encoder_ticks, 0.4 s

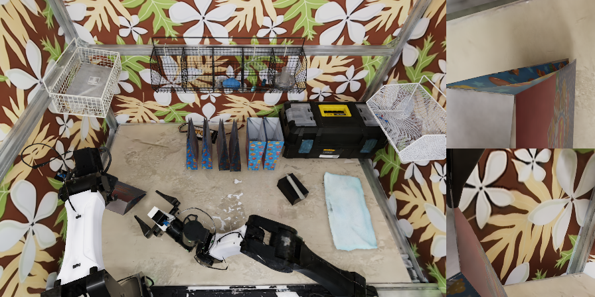R joints 71 146 88 72 18 -18, 247 297 143, 58 79 21, 76 -61 22, 95. L joints 20 70 62 -51 -11 -50, 274 438 188, 40 35 -85, 89 -35 28, 2. Camera -107 68 878, 62 -1 -78, -1 -100 0
2860,3708,3051,2862,2251,1842,95,2275,2844,2751,1470,1927,1474,2

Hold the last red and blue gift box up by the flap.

2860,3708,3051,2862,2251,1842,95,2142,2937,2916,1339,1796,1473,0
